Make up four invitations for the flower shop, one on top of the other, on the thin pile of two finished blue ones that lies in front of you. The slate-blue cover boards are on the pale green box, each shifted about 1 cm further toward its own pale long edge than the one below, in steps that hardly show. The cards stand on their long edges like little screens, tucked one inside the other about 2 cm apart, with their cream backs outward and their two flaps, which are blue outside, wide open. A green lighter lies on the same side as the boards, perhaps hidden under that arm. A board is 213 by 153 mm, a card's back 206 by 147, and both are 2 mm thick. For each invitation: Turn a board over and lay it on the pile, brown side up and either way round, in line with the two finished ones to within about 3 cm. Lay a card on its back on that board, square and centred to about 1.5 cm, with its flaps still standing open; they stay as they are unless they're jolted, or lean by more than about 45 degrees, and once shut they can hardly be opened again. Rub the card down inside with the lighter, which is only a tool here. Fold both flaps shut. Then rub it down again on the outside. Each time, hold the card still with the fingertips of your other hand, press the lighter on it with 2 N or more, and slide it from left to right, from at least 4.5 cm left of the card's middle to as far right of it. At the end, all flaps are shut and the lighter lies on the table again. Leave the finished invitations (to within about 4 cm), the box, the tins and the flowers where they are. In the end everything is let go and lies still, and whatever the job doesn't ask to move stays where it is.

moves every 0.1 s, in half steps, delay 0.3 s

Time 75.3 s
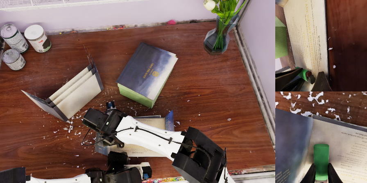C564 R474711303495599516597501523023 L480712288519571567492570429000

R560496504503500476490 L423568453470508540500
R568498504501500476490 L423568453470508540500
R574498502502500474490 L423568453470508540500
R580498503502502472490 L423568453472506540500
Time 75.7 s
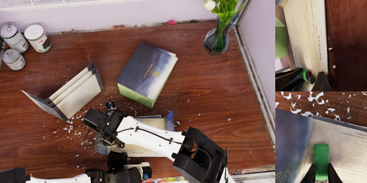C564 R474711303494598517597502523023 L480712288519572567492569429000

R586498503502502472490 L423568453472506538500
R592498503500502470490 L423568453472506538500
R596500504500502470490 L423568453470506538500
R596500504500502470490 L423568455472506540500
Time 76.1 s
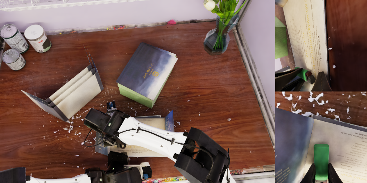C564 R474711303493598518597503523023 L480712288519572567491569429000

R598498504500504470490 L423568455472506540500
R598498504500504470490 L423568455472506540500
R598498504500504470490 L421568455472506540500
R596498504500504470490 L421568455472506540500
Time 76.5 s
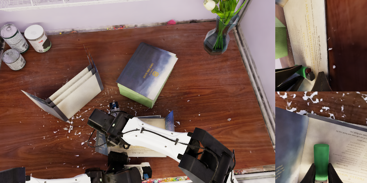C564 R477711303492598518597504523023 L481712288519572567492569428000

R596498504500502470490 L421568455472506540500
R596498506500502470490 L421568455472506540500
R596496506500504470490 L421568455472506540500
R596496506500504470490 L421568455472506540500
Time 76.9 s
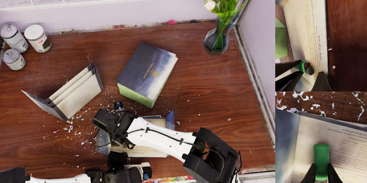C564 R481711303492598518597504522023 L481712288520572567492569428000

R596496504502504470490 L421568455472506540500
R596496504502504470490 L421568455472506540500
R596496504502504470490 L419568455471506542500
R594496506500504470490 L419568455471506542500
